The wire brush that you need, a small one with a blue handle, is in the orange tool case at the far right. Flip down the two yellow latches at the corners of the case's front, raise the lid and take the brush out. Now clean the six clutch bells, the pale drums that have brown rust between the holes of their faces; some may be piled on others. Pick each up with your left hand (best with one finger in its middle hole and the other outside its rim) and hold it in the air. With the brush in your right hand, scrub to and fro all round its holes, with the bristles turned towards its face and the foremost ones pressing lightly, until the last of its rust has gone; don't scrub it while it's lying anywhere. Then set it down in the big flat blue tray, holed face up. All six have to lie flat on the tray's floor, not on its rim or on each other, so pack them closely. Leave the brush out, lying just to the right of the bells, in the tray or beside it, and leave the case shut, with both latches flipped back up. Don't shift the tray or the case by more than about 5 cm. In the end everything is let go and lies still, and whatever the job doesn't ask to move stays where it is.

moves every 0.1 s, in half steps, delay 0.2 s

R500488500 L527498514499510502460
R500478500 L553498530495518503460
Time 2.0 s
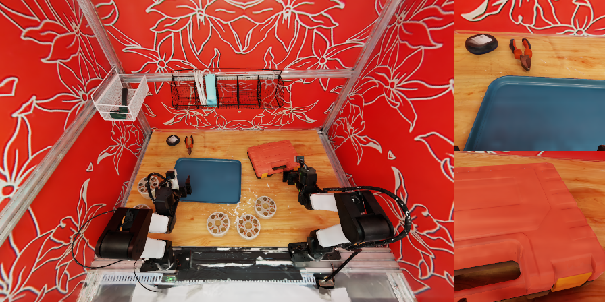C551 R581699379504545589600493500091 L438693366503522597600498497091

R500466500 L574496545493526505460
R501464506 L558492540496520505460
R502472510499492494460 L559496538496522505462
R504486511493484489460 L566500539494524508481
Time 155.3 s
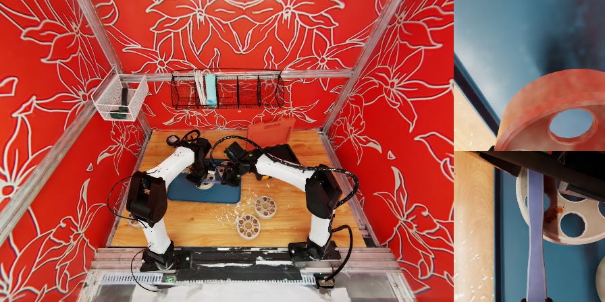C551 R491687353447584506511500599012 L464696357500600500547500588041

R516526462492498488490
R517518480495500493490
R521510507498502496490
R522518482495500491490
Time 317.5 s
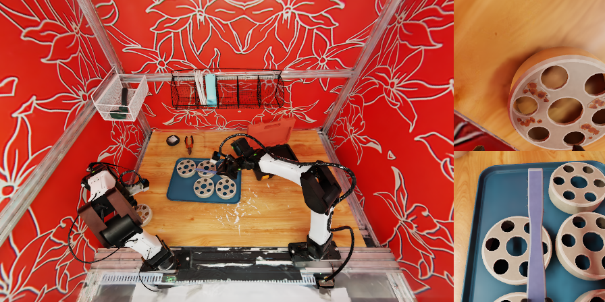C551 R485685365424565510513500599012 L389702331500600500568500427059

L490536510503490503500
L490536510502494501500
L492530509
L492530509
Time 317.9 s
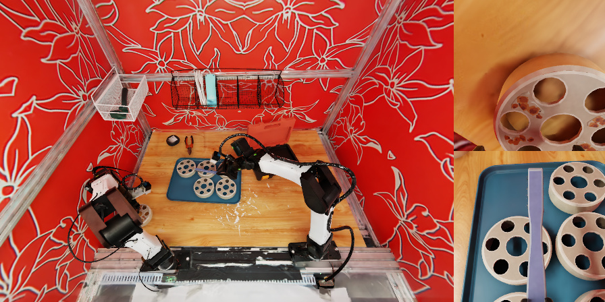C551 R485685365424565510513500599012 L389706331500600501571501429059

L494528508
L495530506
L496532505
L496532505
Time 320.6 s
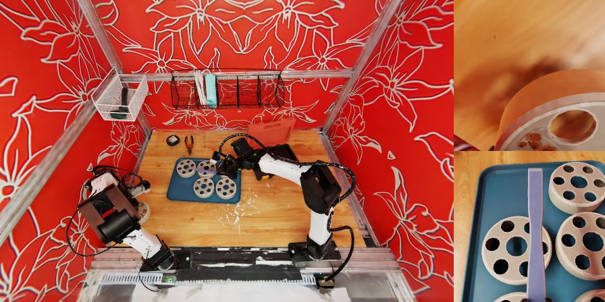C551 R485685365424565510513500599012 L387706332500600500573499432041

L562418522
L576444527503494503490
L590466530502492501490
L566474521503490500490
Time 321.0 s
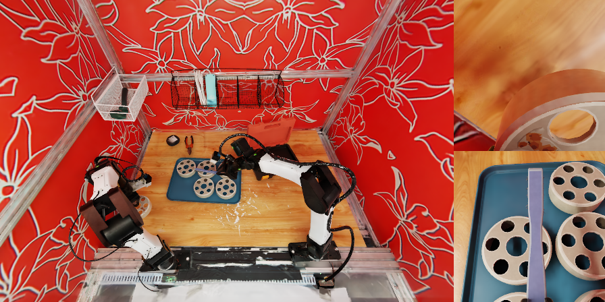C551 R485685365424565510513500599012 L395696336500600499573500431041

L562478520504488501490
L566480521504486501490
L582480529504488501490
L569480526507490501490
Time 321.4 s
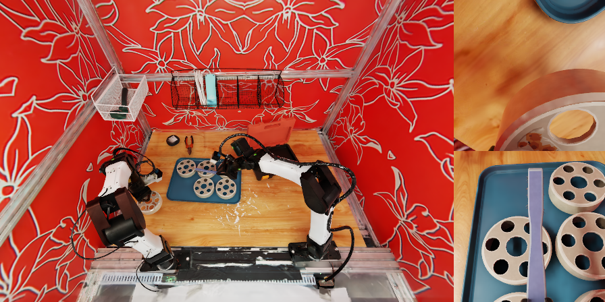C551 R485685365424565510513500599012 L405696341500600498575499434041

L565480525507488501490
L565482528506486499490
L579484536506488499490
L564484532506490499490
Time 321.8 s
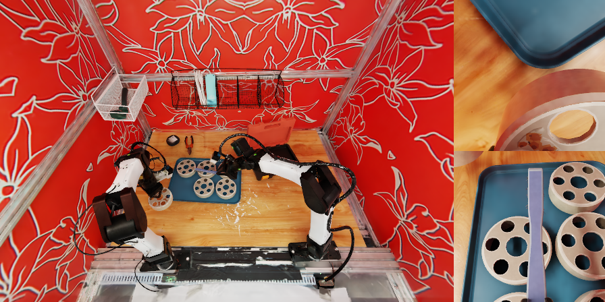C551 R485685365424565510513500599012 L416696345499600498577500436041

R501500470 L562484538508488499490
R503502440 L566480546508486499490
R507504420 L573480553511488499490
R504492423 L564480548511492499490
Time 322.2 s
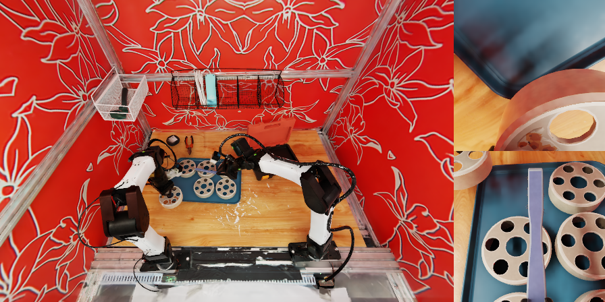C551 R486686364425565510513500599012 L427698348499600496579499439041

R500478440 L555480540510490498490
R503476456505504504490 L548478537508490496490
R507486457503504503490 L545476537510492498490
R506490458 L544476531508494496490
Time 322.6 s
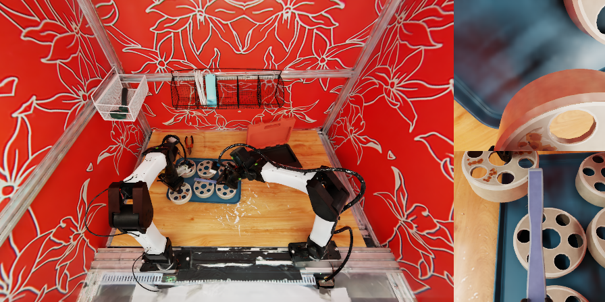C551 R486687353425566508511501599012 L435698352498600497580500440041

R505492463 L538476526508496496490
R504490470 L531476525508496496490
R504488473 L529476521508498496490
R506488474 L529476521508500496490
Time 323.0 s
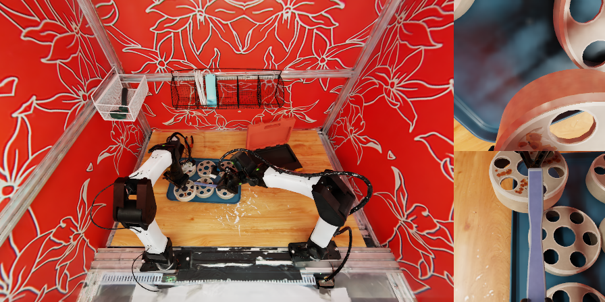C551 R486687348426567508511500599012 L440699355498600498582500443041

R506490474 L529476521508500496490
R506490474 L529476524508500496490
R505490478 L525474520508500496490
R506490484 L519474518508500496490
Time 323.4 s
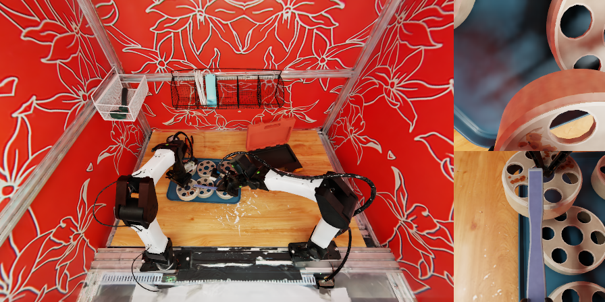C551 R486687345426566509512500599012 L443699356498600498583501444041

R506490489 L514474514508500496490
R505490491 L511474515508502496490
R506490489 L511474515508502496490
R506490489 L511474515508502496490
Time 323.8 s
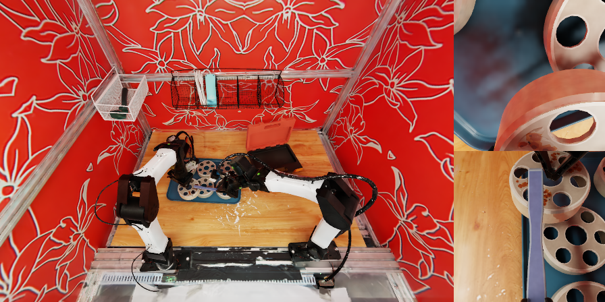C551 R486687344426566509512500599012 L444699357498600498583501445041

R505490491 L511478512505502497490
R501494496 L509484505
L506490499
L503496497
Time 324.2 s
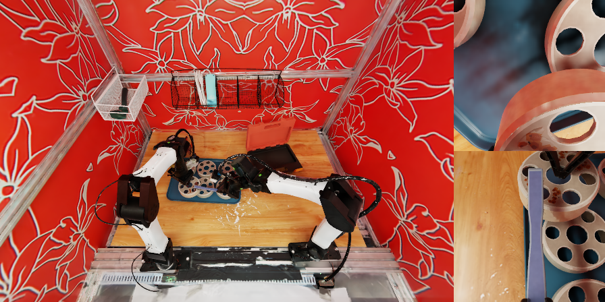C551 R486685342425565510513499599012 L445696359498600501583502444041

L503496497
hold
hold
hold
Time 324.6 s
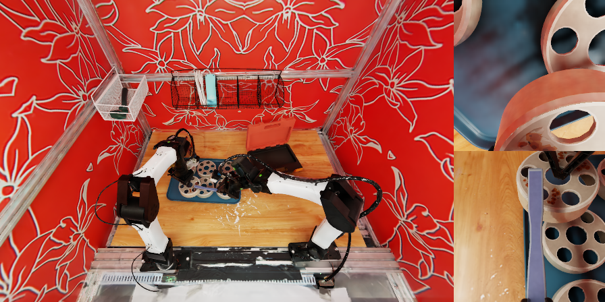C551 R486685342425565510513499599012 L445696359499600500583501444041

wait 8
R507508524498500496490
R515516548498498490490
R521524569497498487490
R522528583497498485490
R501518574495496481490
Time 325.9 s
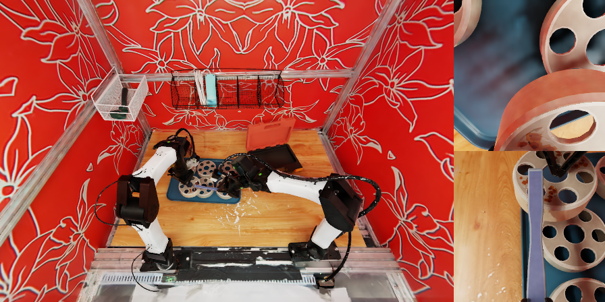C551 R487686345426566511513499599012 L446696359499600500583501444041

R476506561492494478490
R454492543492494475490
R451492525492494472490
R455504494490496471490
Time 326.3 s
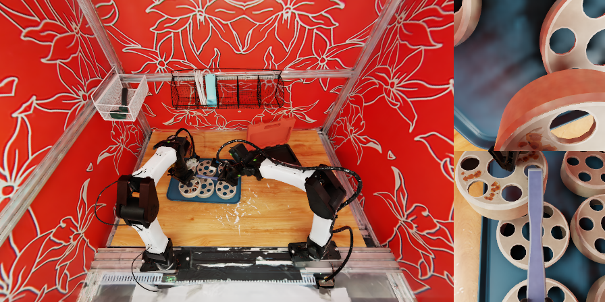C551 R484685361431572512515498599012 L446696359499600500583501444041

R459516474490496468490
R487540471489498470490
R507554482489502475490
R526566500488506477490
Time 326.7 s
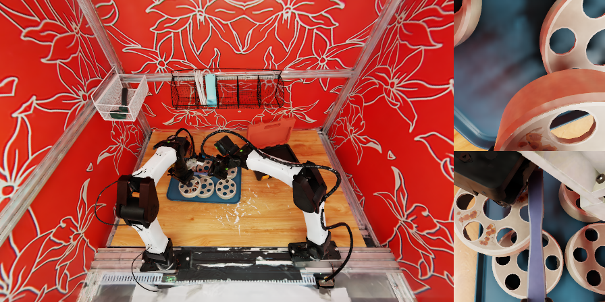C551 R474682360437577510511496599012 L446696358499600500583501444041

R528570513488508477490
R522562518490506481490
R515546520491504485490
R511520496494502492490
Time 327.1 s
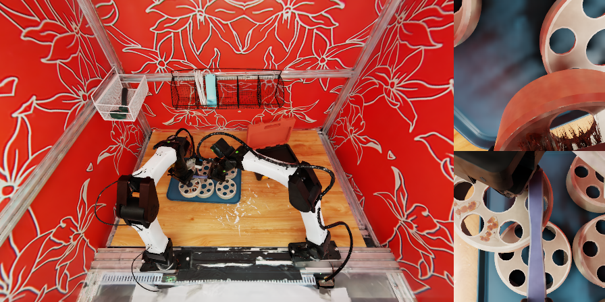C551 R475686360442581509512498599012 L446696359499600500583501444041

R513504472494498498490
R518520494494500492490
R525536520491504485490
R519518505492502491490
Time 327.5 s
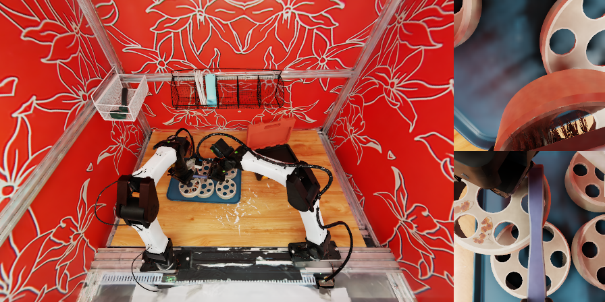C551 R475687360442581509512498599012 L446696359499600500583501444041

R514502480494498498490
R521520497494500492490
R526536522491504485490
R530510511492502488490 L499500502500492500490
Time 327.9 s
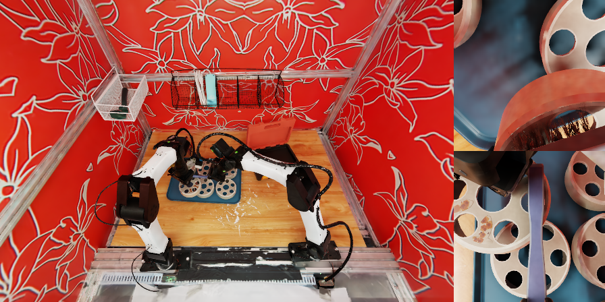C551 R475687360442581509513498599012 L446696359499600500583501444041

R533484491494500492490 L499502502500484500490
R538468477495498496490 L498502499500480500490
R540478473497496497490 L500502500500472500490
R538490479499496504490 L500502500500466500490
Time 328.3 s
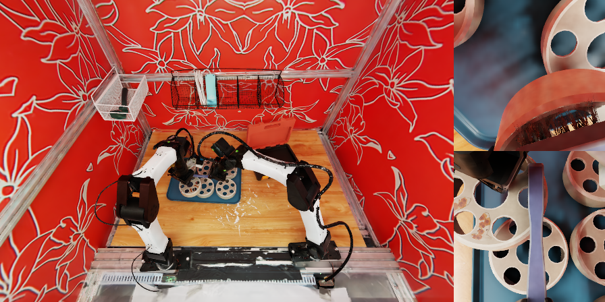C551 R477687360443582508513499599012 L446696359499600501585501448041

R531512487499496502490 L498500499500472500490
R526526490497496497490 L499502502500482500490
R524518509498500496490 L499502502500490500490
R537522518498502490490
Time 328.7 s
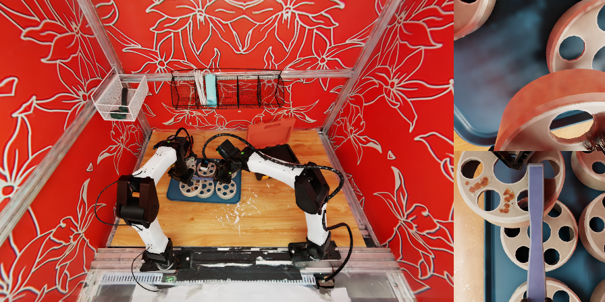C551 R481687357443582508513500599012 L446696359499600500591501459041

R542520522496502489490
R541518523496502489490
R520508504497498495490
R500498482496494499490
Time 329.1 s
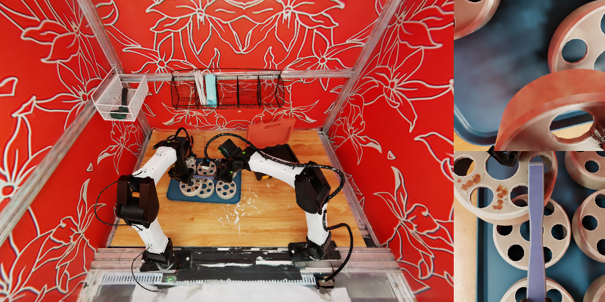C551 R483687360443582509514499599012 L446696359499600501592501461041

R514508493494498495490
R532518508495502491490
R518508497494498495490
R501498480496494499490
R518510491494498495490
R538520508493502489490
R532506495495502491490 L500500500500492500490
R524496481494500492490 L498500499500486500490
R517490473495498493490 L500500500500482500490
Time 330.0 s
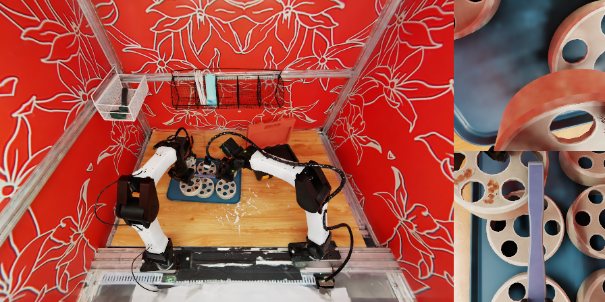C551 R484687361443582509514498599012 L446696359499600501592501462041

R514484470494498495490 L500500500500482500490
R509480471 L501500498500484500490
R504480473497498497490 L498500499500486500490
R505478475 L498500499500488500490
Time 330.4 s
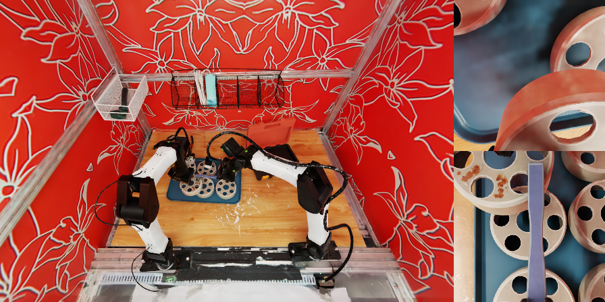C551 R486686359444582508513499599012 L446696359499600501595501470041

R507482482 L498500499500490500490
R509490486499500502490 L501500498500482500490
R509500489499500504490 L500500500500470500490
R509506492 L500500500500468500490
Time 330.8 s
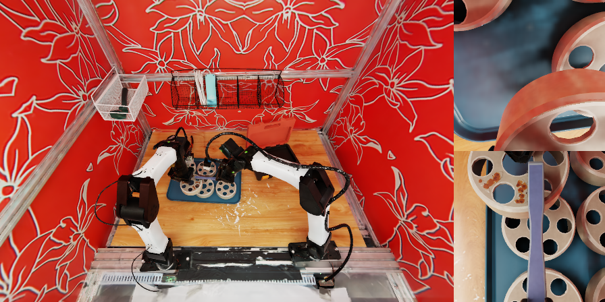C551 R485685357444582508512499599012 L446696359499600501597501475041

R504498495 L498500499500476500490
R500488500 L498500499500486500490
R501486498 L498500499500492500490
R503488497
